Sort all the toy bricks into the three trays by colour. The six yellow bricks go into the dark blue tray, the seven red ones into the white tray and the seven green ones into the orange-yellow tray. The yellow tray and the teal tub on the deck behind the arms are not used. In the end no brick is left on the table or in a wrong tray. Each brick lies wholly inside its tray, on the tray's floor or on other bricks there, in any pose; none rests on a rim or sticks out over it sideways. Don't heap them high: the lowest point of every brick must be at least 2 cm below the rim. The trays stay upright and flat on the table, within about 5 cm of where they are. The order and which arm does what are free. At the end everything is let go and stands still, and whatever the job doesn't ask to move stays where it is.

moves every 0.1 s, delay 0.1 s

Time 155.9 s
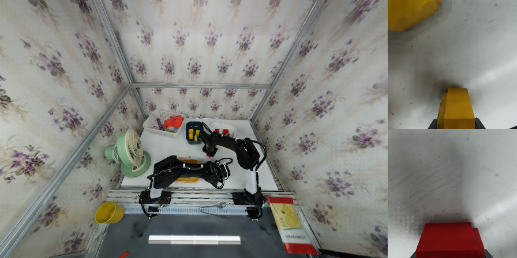C549 R534706366508599509585498447042 L532703317510597520587501451023

R508433517506496504490 L498432524503510494490
R515440522506495503490 L494441533503512495490
R519451523505495501490 L489454535503514498490
R521465524504494500490 L488466534503516500490
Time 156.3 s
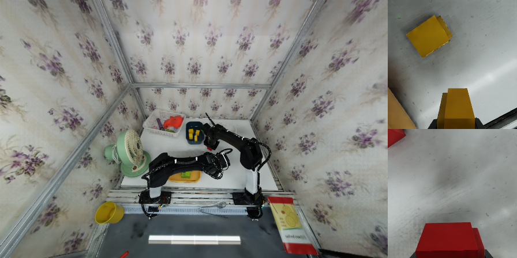C549 R537691375504599516586505449042 L531690328515597521583499444023

R520472526503493499490 L490470534503517499490
R519479529504492499490 L493471536504518498490
R518485532504492499490 L495473537505519497490
R518492532503492498490 L497475538505519497490
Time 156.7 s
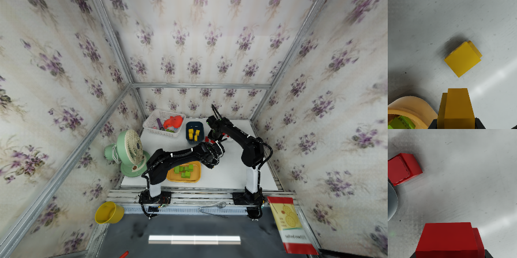C549 R543684384502598520588507453042 L527686339516597521576501435023

R517493533503492498490 L497479539505520497490
R516493534504491499490 L498483540505520497490
R516492534504491499490 L497488540504520498490
R515493534504491499490 L499489541505520498490
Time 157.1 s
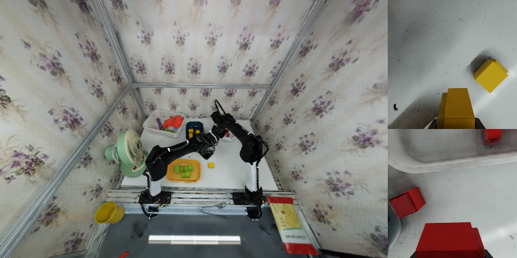C549 R550684395502597523591508458042 L523683353520596521565503424023

R514494535504492499490 L500488541505520498490
R514498534504492500490 L500488541506520497490
R514501533504492500490 L499488541506520497490
R513506532503492500490 L498489540506520497490
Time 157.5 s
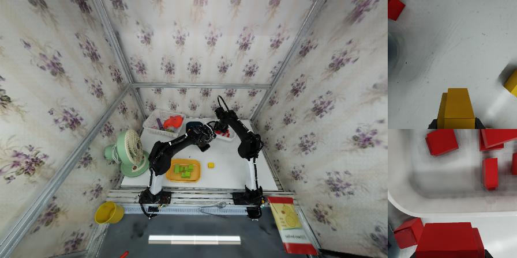C549 R556684407502596527593508464042 L521683367523595521552506415023

R511509533503492500490 L499489541506520497490
R508517530503492501490 L499490540506520497490
R506523526502493501490 L499490540506520497490
R503528522502493501490 L499490539506519498490
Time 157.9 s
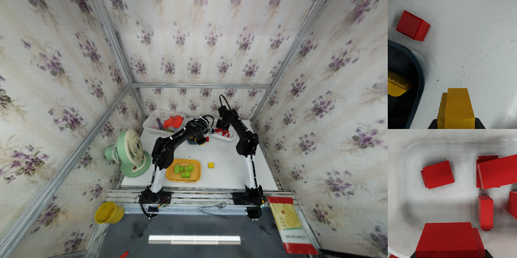C549 R563691417502596528595507469042 L518683383527594521536510407023

R499531522503494502490 L498490539505519498490
R496532518504495502490 L498493538505518498490
R495534513503496502490 L497496537504518498490
R494529509503497502490 L497508531503516498490
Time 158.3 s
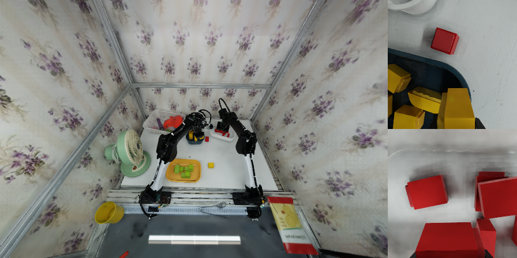C549 R564702420502596527596505473042 L516683397531593521522515404023

R493521509504498503490 L499517526502516498490
R494513509504498503514 L501527516501515498490
R494506509504499503513 L505530514502514498490
R494486508505499503511 L507526510503511497490
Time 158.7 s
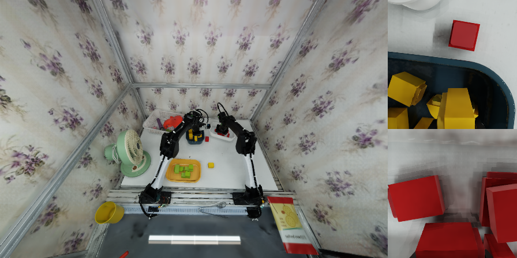C549 R563707421502596528596506474053 L513693402531594517511514402023

R495471506505499503500 L508524508503508496490
R495457504506499503500 L508523506503506496490
R493452502505492501500 L508519507503504496490
R491455497504486499500 L508516507502503496490
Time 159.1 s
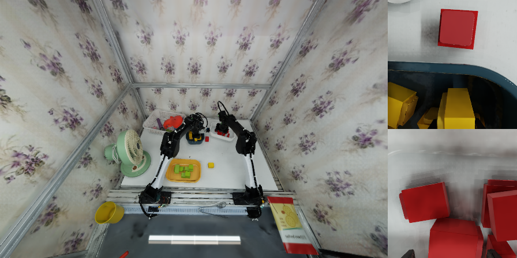C549 R563701422501595531597507475054 L513702403531594515505514401023

R489460492502480497500 L507509507502502495514
R487466488500477496500 L507505505502501496513
R486469489501478497500 L506486503502501495512
R484473490502479498500 L506468503503501495500
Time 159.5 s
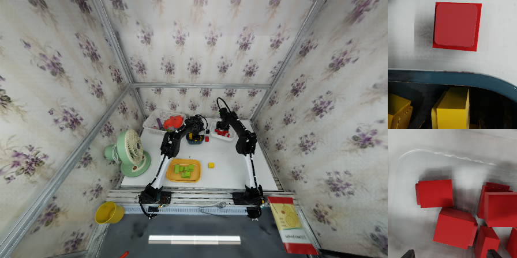C549 R563694421500595531600502492054 L514705403532594516504515401034

R482480489501480498500 L507452503504501494500
R483479491502485499500 L507452503505500494500
R482477491503484499500 L508451491503500496500
R481474492505481499500 L508451478500500498500
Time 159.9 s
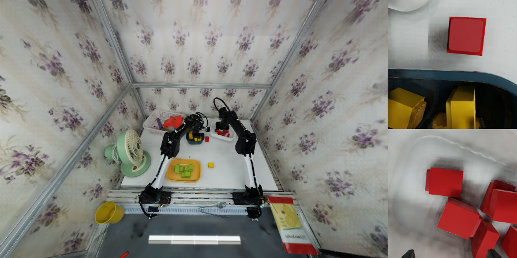C549 R561694419500596528600498507054 L514700404533593517504517401035

R482473493506483500500 L510449478
R481472491506481500500 L514449474502500498500
R479470492506479500500 L518455467503500498500
R477471493506476499500 L519465459501500500506
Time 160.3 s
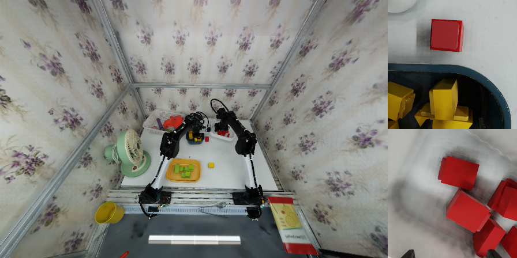C549 R559693416500596527597494524054 L516693397531594514503514401035

R476473491505474499500 L518475456500500501506
R476473490505473498500 L518480459500499501509
R476473488504473498500 L516483461500498501506
R477473488504473499495 L516483463500497501507
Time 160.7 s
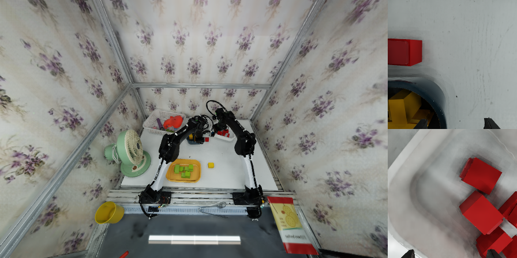C549 R554693414498597525587489549053 L520693381525596508500508400046

R477473488505473499495 L517481463501497500505
R477473488505473499500 L517480463501498500500
R477474487504473499500 L517480462501498500500
R477477486502473499500 L517481462501498500500
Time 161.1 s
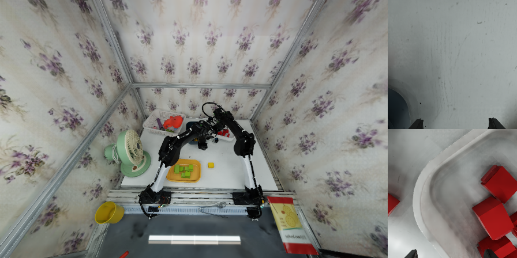C549 R550692412496597525574486566049 L524693370522598505499505400049

R477480485500473499500 L515483460500497501500
R477481487501473499500 L514486460499497501500
R476488486500473499500 L514488461499497501500
R476498483499472498494 L513491460498497502500
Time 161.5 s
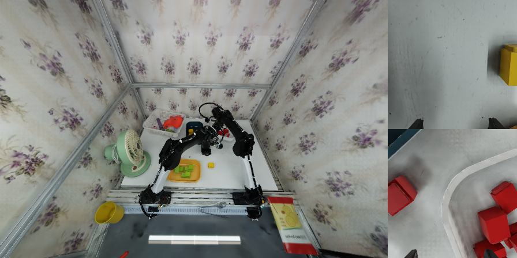C549 R546688410494597524555483582049 L529694357517598502498503400049

R476500483499473498494 L512492461498497502500
R480500487499479500500 L508489472500497501500
R480500487499480500500 L506489477500497500500
R480500486499479500500 L506488479500497500500
